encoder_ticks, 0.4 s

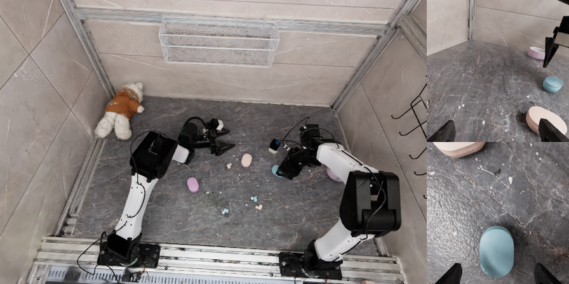R joints 3 100 64 -42 -16 -52, 348 -246 60, 18 28 -94, 83 -56 -1, 70. L joints -21 142 76 60 56 -3, 465 -23 71, 23 -97 -5, -96 -23 14, 79. Camera -84 40 869, 55 1 -83, 5 -100 3
2085,3188,2778,1565,1868,1460,70,1814,3661,2909,2733,2682,2015,79

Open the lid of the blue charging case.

2093,3213,2740,1631,1869,1468,70,1814,3661,2909,2732,2682,2015,80
